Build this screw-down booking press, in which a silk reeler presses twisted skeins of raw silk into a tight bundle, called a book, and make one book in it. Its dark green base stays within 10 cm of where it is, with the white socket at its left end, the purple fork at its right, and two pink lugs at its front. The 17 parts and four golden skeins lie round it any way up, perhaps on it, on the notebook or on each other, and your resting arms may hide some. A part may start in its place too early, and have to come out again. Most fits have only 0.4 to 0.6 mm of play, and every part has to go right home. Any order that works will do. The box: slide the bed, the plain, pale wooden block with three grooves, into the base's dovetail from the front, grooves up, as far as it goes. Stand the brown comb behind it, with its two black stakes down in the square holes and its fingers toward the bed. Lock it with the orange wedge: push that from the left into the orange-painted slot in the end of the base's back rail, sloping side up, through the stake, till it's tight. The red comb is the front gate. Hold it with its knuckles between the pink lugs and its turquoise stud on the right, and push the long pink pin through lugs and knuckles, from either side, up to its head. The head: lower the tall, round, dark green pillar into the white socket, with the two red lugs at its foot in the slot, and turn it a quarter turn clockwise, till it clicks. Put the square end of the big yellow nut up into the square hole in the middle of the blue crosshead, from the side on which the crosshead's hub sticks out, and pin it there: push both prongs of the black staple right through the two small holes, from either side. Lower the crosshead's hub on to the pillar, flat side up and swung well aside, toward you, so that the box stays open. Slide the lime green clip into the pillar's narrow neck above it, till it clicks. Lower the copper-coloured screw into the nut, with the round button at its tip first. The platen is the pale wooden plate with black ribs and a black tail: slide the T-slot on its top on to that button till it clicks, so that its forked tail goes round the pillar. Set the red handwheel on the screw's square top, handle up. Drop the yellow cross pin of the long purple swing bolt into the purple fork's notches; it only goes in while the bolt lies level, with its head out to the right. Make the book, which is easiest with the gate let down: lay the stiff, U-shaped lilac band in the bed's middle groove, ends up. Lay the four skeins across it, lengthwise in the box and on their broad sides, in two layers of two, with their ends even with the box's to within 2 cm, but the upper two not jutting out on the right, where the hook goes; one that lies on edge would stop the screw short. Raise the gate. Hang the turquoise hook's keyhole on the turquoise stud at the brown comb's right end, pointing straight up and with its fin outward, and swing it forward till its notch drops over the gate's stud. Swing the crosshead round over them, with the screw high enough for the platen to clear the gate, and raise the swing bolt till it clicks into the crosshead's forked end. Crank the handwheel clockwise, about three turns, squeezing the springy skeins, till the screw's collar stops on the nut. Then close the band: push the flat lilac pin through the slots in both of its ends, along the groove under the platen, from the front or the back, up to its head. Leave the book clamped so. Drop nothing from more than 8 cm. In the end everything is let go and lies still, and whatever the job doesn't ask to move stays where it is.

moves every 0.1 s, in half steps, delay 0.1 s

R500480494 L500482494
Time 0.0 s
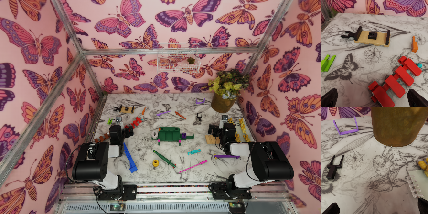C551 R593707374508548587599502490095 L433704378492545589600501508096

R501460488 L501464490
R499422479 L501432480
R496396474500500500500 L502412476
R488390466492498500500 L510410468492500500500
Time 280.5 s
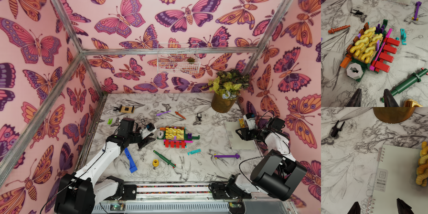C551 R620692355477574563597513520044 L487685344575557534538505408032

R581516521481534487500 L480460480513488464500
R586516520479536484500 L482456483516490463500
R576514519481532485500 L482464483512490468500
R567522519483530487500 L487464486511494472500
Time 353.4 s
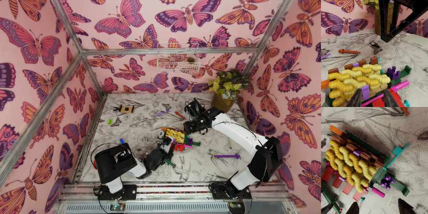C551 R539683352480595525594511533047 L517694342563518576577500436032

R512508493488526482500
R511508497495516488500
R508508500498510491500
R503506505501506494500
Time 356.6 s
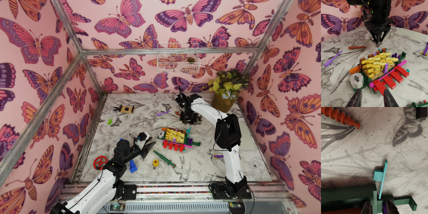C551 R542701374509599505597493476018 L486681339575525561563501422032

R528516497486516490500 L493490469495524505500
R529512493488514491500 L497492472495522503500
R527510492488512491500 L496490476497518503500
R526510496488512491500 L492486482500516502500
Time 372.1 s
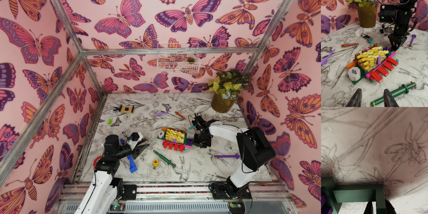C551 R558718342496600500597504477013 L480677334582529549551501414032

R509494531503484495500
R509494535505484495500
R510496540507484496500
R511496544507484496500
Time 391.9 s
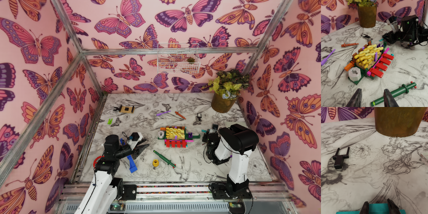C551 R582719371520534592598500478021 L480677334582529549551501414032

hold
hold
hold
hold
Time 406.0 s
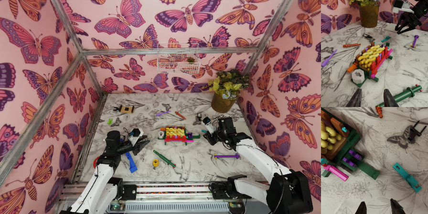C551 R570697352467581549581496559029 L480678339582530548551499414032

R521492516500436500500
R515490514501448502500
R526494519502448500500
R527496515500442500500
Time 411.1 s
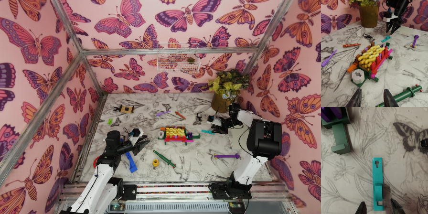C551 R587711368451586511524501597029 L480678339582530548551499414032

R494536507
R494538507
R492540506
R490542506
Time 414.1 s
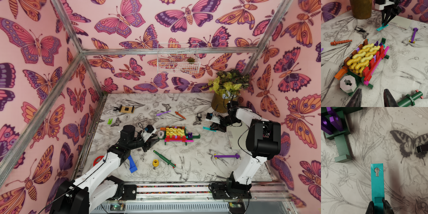C551 R584707368450586509529507596009 L495682343581542541546498411032

R480448480476526504492 L568514559493488519500
R482446483479528503492 L568516559495486519500
R483446485479528503492 L568518557493486519500
R480444482477532502492 L567524554491488520500
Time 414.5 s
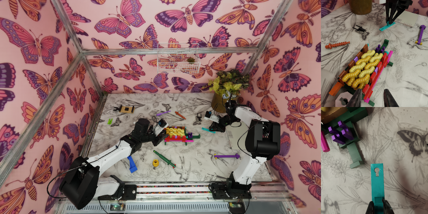C551 R581704364449586502539521590009 L508683350577551539546499411032

R478444482476534504492 L563530551488488522500
R481448485481530503492 L547528541489488520500
R480446482476532504492 L540530531489490518500
R476442481474534506492 L532530527489490518500
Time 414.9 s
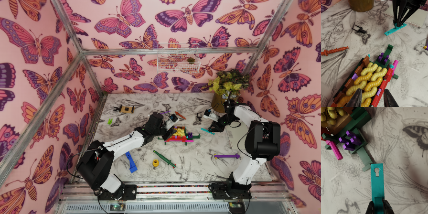C551 R578701361449586497551533579009 L520685358572558539547500412032

R471438478469538507492 L520528520492492515500
R466436473467540508492 L508524510493492513500
R464432472466542510492 L495522503496494509500
R462430472466544510492 L495518503496494507500
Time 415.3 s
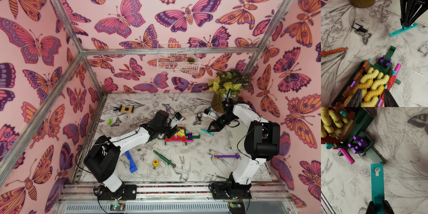C551 R574697358447585491563546563009 L524687360568562538549500413032

R462430472466544510492 L497516503497496505500
R462432472466544510492 L497514503497496505500
R463432474466546512491 L497512503497496503500
R463434474466546512491 L500508502
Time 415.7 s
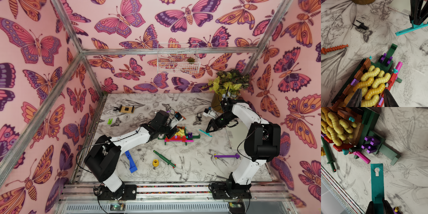C551 R569691353444581486573557539009 L524688360567564538550500413032

R464436478466544512491
R464438480466544512491
R467440485466544512491
R470444488466544512491
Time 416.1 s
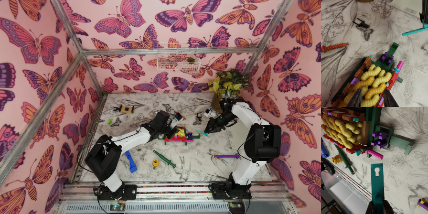C551 R565687350438577483576564511009 L524689360566565539551500414032

R472448495468544512492
R473452499468544512491
R478458507468542512492
R479462509466542512491
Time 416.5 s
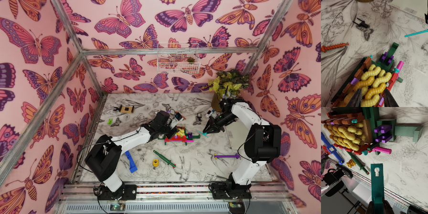C551 R562684349433572483574565483009 L524689360566565539551500414032

R483470516464542511491
R488478522462544511491
R491488529460544510491
R494490531462544511492
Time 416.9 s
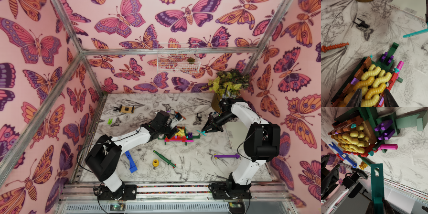C551 R560682351428567483567561458009 L524689360566565539551500414032

R497490536464546511492
R496490540466546512492
R495492542466544512491
R495494542464544511492
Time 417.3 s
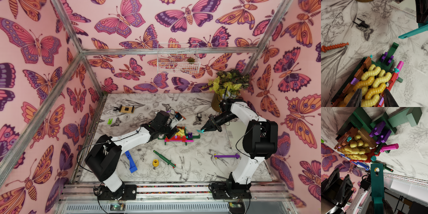C551 R559684354423562486554551433009 L524689360566565539551500414032

R497494543464544511492
R499494543466544512491
R499492543466544512491
R497494543464544511491
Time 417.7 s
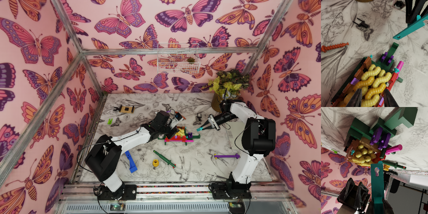C551 R559686359419558490537538415009 L524689360566565539551500414032

R498498541462544511491
R498500541462544511491
R498502539460546510491
R499504537460546512491
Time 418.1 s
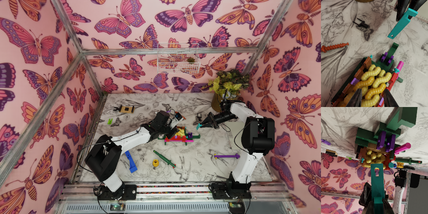C551 R559687365417555497518522404009 L524689360566565539551500414032

R489512534464542511491
R479518534468536510491
R466516528481524510491
R459506524492516508491
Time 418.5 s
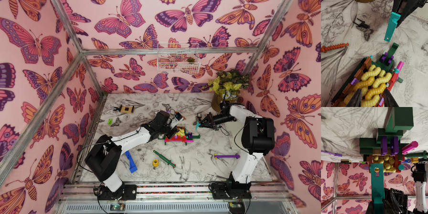C551 R559691369415553504498504400009 L524689361566564539551500414032

R454500517498508508491
R465492514500506506491
R474484514505504505491
R478480513505504505491
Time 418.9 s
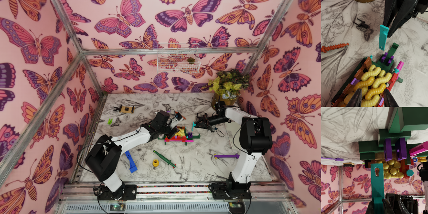C551 R553695370415553504494499400009 L524689361566564539551500414032

R477478509507502506491
R476478506507500506491
R476474506507500506491
R476472506507500506491
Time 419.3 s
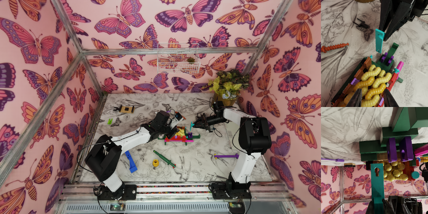C551 R550695371415553505494499400009 L524689361566564539551500414032

R480472505507500506491
R486472505507500506491
R491472504507502504491
R493472502509500504491
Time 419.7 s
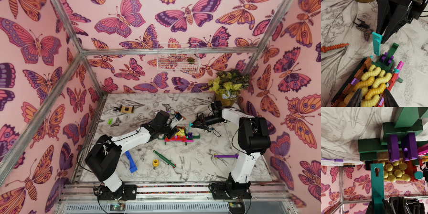C551 R548696371415553505493498400009 L524689361566564539551500414032

R493472502509500504491
R495470503509500504491
R495472503507500504491
R496480501505500503491
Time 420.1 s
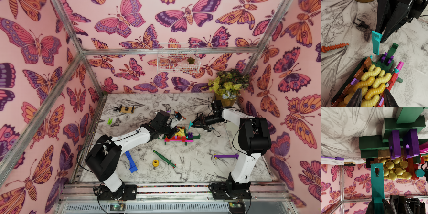C551 R548694371415552506493500400009 L524689360566564539551500414032

R496492501
hold
hold
hold
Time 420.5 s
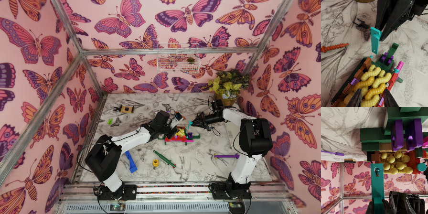C551 R547692371414551507493502400009 L524689360566564539551500414032

hold
R496502499
R490502499500498498491
R484500498
R484500500
R487500501
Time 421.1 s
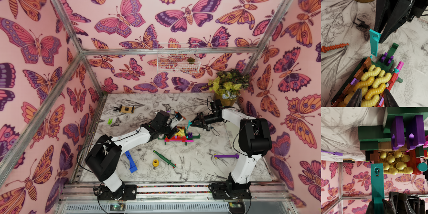C551 R545692371414551506494502400009 L524689360566564539551500414032

R495500503
hold
hold
hold
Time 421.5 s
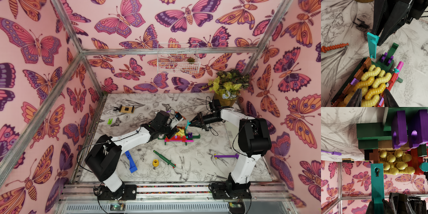C551 R544692371414550506494501400009 L524689360566564539551500414032

hold
R498500501503500495491
R495502503503500495491
R493502502503500495491
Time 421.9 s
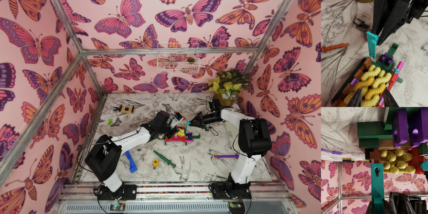C551 R544691371414551506494502400009 L524689360566564539551500414032

R491502504503498495491
R487502503
R484500504
R488498505
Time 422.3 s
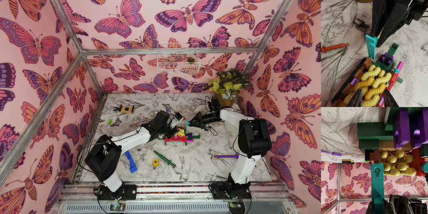C551 R542692371415553506495503400009 L524689360566564539551500414032

R495498505
R499498504
R499498504
R499498504
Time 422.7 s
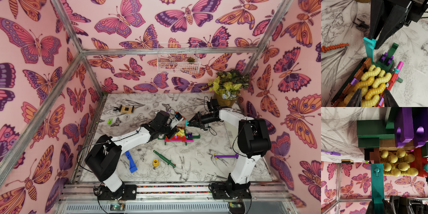C551 R541692371415553506495503400009 L524689360566564539551500414032

R499498504
hold
hold
hold
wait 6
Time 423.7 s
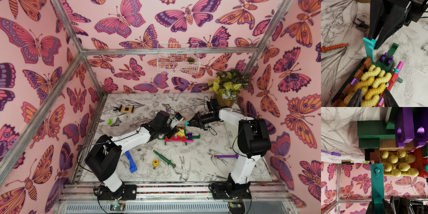C551 R541692371416553506495503400009 L524689360566564539551500414032

R500500500510500501491
R501500496516500502491
R500500492531498502491
R501502488541498502491
R502504486549498502491
R502506486553496501491
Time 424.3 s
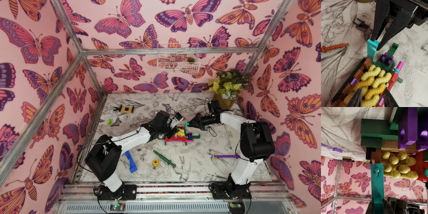C551 R541692369416552513495516401009 L524689360566564539551500414032

R502506486553496501491
R499506487554496499491
R501508488556496500491
R501510488558496500491
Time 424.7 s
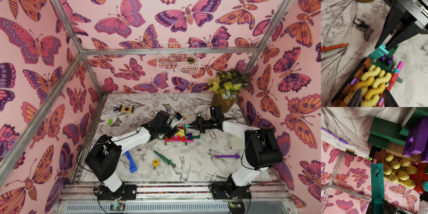C551 R542692366415548524496540408009 L524689360566564539551500414032

R501510488558496500491
R501510490558496498491
R501512490560496499491
R501512490560496499491
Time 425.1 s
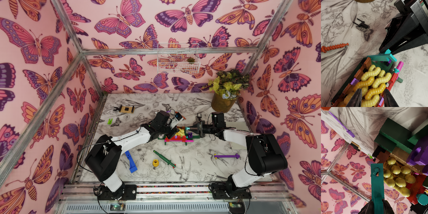C551 R542694363415540534497561421009 L524689360566564539551500414032

R502512490560496499491
R502514492560496499491
R501510496548498498491
R501510496548498500491
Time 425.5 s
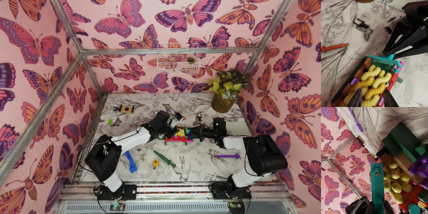C551 R542696361414530542498579439009 L524689360566564539551500414032

R501512496548498498491
R503512495548498498491
R503510495546498497491
R503506497533500498491
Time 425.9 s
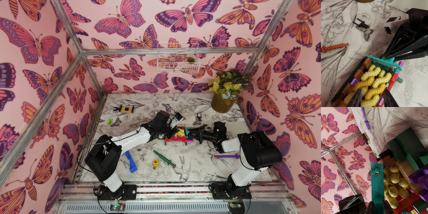C551 R542698360414522546498589454009 L524689360566564539551500414032

R502504499525500498491
R502502499517500498491
R502500500515500498491
R502500499513500497491
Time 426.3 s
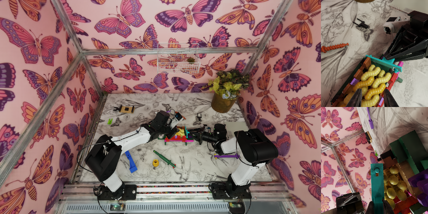C551 R542699359414519547498592460009 L524689360566564539551500414032

R502500499513500497491
R502500500511500499491
R502498500509502498491
R502498500506502500491
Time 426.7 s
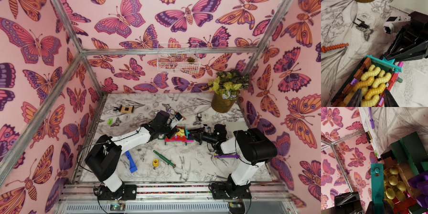C551 R542699359413518547499593463009 L524689360566564539551500414032

hold
hold
hold
hold
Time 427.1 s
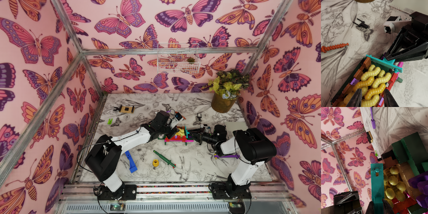C551 R542699359414517547499594465009 L524689360566564539551500414032

R503498503500498500491
R503498503500494500491
R503498503500494500491
R500498500500492502491
R500498500498494501491
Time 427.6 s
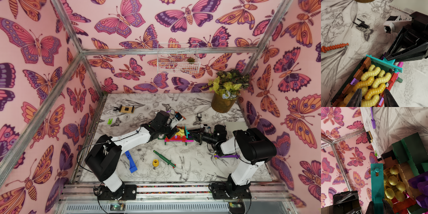C551 R542699359413517547500594466009 L524689360566564539551500414032

R498498500498494501491
hold
hold
hold
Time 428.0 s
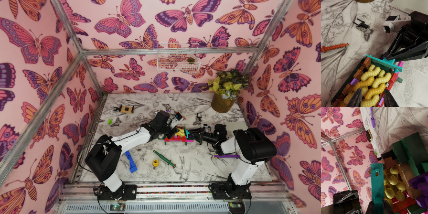C551 R542699359413517546500594466009 L524689360566564539551500414032

hold
hold
hold
hold
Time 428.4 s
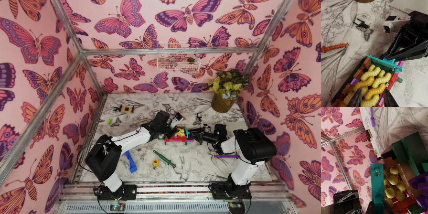C551 R542699359412517545500594465009 L524689360566564539551500414032

R500498500500500500515
R500498500500500500515
R500500500500500500512
hold
R502504499
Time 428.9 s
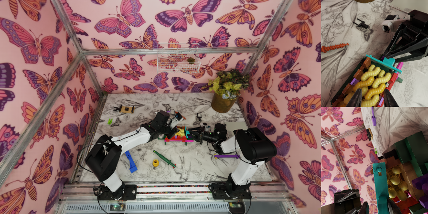C551 R542698359412516544500594466022 L524689360566564539551500414032

R502504500
R502510499
R503516497
R503516497
R501524494
R502528492
